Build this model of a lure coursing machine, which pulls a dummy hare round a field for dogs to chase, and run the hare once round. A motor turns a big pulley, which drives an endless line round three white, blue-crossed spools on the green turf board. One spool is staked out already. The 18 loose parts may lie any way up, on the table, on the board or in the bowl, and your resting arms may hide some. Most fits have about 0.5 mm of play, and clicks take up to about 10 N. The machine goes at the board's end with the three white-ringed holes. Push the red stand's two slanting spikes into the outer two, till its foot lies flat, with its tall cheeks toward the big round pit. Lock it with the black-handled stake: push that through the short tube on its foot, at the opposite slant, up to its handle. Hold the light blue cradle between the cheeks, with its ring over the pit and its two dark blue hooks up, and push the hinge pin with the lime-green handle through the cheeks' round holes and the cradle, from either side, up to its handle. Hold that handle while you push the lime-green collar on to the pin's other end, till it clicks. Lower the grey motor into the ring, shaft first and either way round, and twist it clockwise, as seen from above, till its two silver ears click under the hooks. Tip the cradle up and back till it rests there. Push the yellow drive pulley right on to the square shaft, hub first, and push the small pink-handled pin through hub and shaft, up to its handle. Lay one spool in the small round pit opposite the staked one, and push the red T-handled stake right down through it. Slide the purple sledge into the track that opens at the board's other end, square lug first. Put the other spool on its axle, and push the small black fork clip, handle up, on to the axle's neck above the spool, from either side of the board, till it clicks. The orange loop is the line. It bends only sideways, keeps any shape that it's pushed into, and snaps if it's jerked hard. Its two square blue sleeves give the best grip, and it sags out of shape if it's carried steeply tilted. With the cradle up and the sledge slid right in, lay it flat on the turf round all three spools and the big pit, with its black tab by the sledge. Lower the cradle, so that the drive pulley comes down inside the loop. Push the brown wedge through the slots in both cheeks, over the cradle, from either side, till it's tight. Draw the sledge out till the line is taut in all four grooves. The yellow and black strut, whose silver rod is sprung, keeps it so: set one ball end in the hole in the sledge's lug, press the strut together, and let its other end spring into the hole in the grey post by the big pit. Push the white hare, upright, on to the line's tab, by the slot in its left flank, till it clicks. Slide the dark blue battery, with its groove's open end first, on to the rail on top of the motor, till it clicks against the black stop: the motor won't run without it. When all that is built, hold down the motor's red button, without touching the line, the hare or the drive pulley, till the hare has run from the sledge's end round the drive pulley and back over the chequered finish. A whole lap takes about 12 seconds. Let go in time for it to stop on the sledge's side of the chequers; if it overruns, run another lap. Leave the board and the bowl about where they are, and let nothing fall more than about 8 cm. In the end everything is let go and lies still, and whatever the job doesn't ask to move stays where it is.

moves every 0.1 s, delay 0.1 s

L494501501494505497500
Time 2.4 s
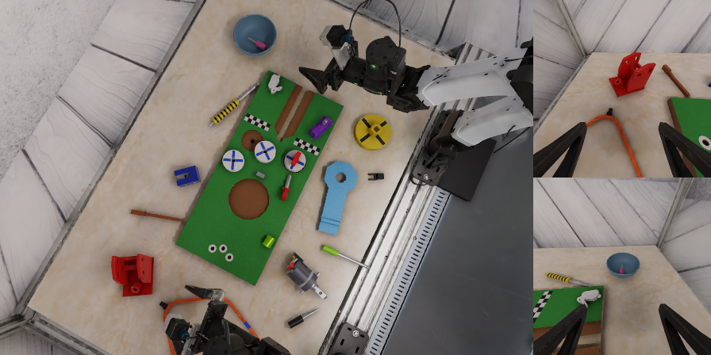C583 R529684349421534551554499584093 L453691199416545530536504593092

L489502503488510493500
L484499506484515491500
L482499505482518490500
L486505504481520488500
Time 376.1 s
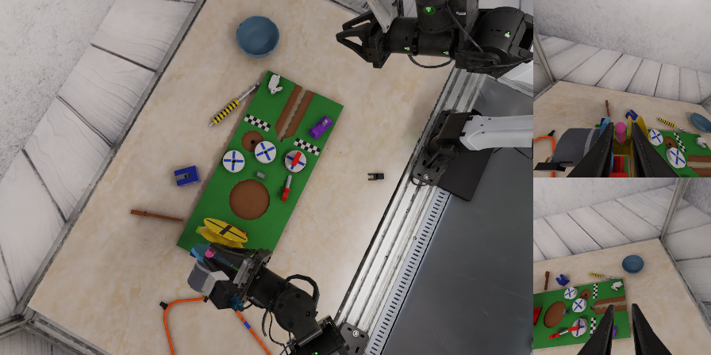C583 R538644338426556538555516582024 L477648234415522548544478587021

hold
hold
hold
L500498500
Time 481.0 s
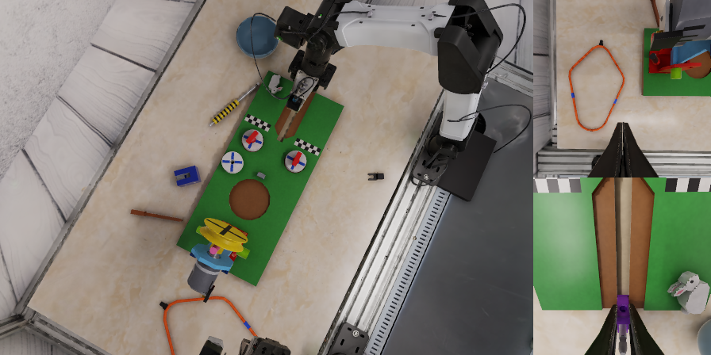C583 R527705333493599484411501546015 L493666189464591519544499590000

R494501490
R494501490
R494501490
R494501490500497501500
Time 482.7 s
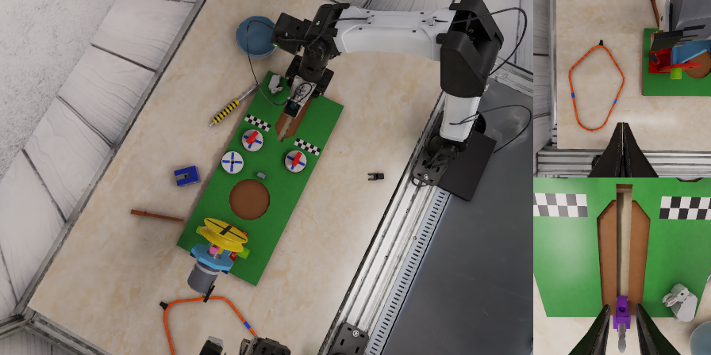C583 R525703329491598484410499544034 L493666189464591519544499590000

R506509511504501496500
R506508511504501496500
R506508510504501496500
R505508507503501497500
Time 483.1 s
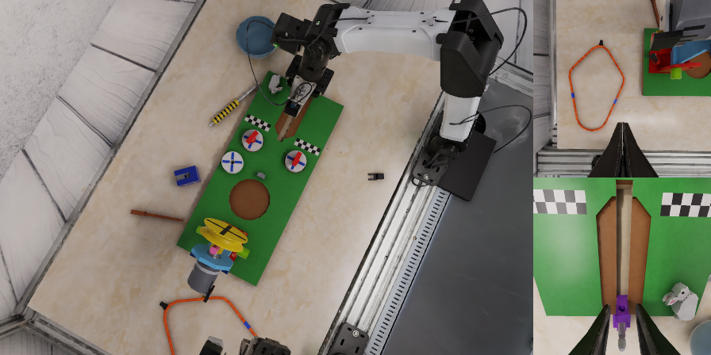C583 R525703330492599485410499544034 L493666189464591519544499590000

R504507505
R503507503
R502506501
R502506499
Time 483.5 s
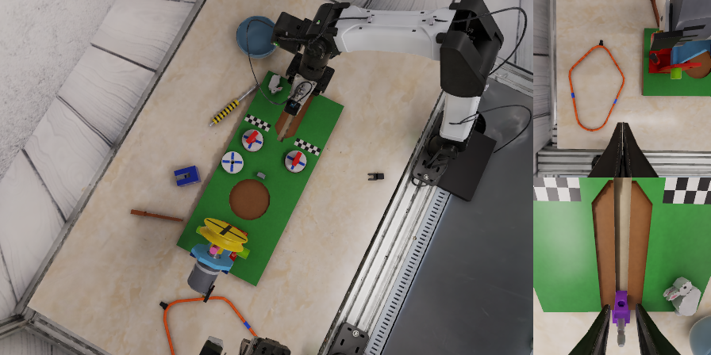C583 R526704332493599488410499544034 L493666189464591519544499590000

R501504498
R501502498
R501501499
R501501499
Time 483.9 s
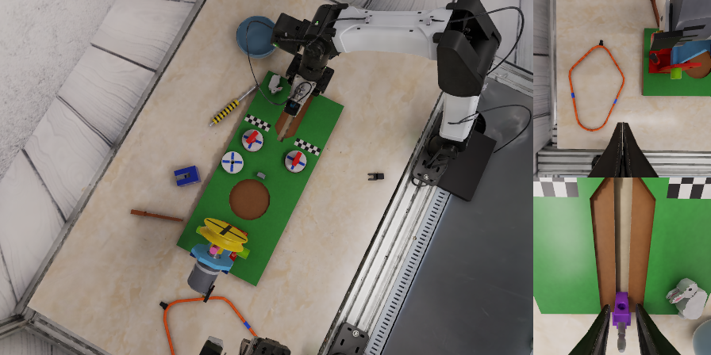C583 R526705332494599488411500545034 L493666189464591519544499590000

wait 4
R502490499498500499500
R504480500
R504471502497499500500
R501463504497498502500
R500461509497497505500
R502462513497496507500
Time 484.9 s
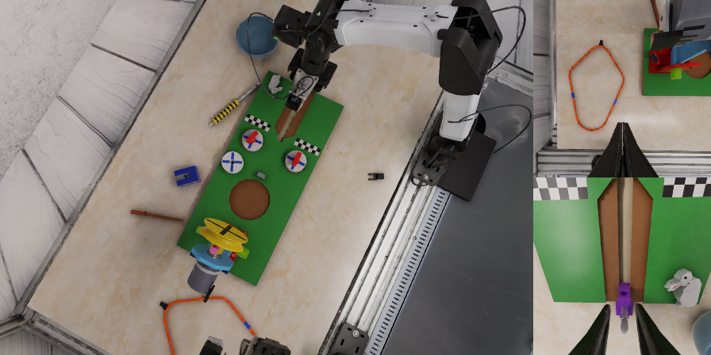C583 R528700334496599486411503546034 L493666189464591519544499590000

R505472518497497508500
R507481522497497509500
R505491520498497510474
R503499516499496509474
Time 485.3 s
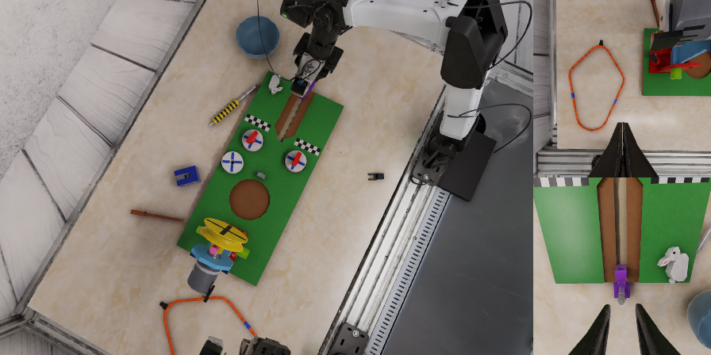C583 R530697341492598482412501547027 L493666189464591519544499590000

R499500507499496508487
R497502504500496507500
R496503503500496507500
R497506502500497505500
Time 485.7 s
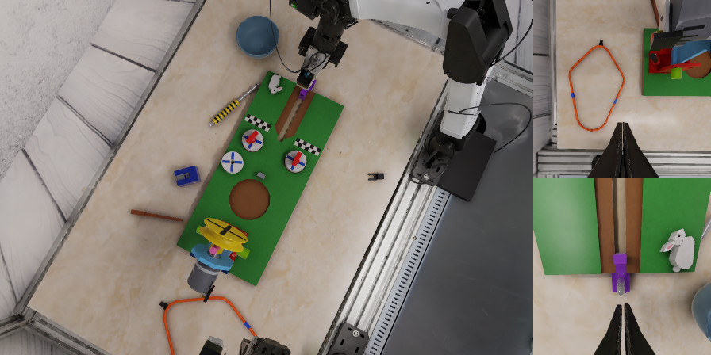C583 R532700344488597481411498547005 L493666189464591519544499590000

R498505502500497505500
R497504502500498504500
R498504500500498503500
R498504500499498503500
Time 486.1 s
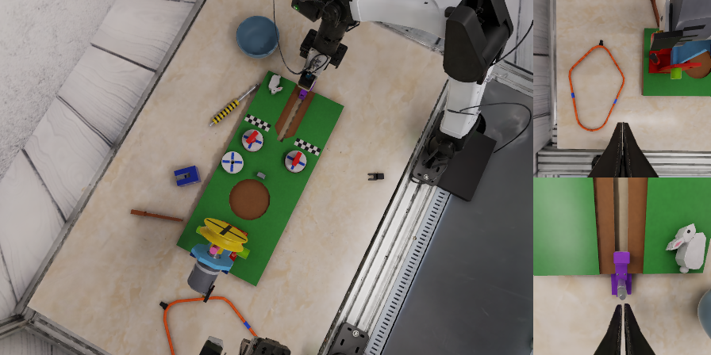C583 R533703345486597481411497546005 L493666189464591519544499590000

R500505499499498502500
R500506500
R499504499
R498502499
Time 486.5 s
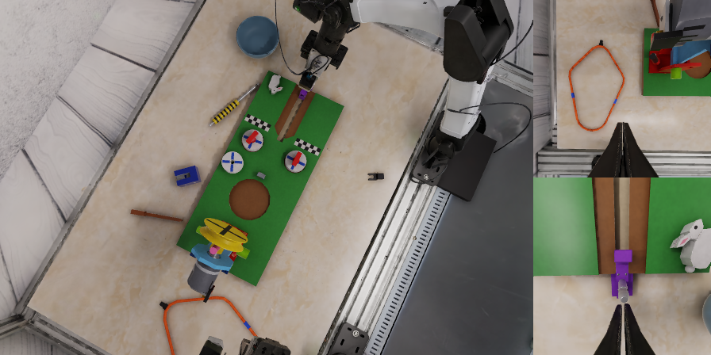C583 R533705345486597480411496546005 L493666189464591519544499590000

R498500498
R498499498
R498499498
R499499498
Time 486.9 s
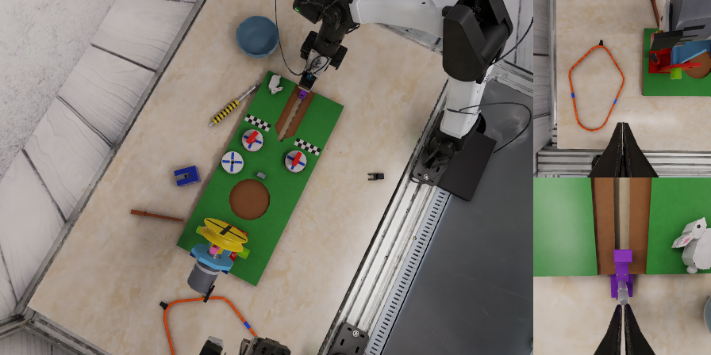C583 R533705345485597480411496546005 L493666189464591519544499590000

hold
hold
hold
hold
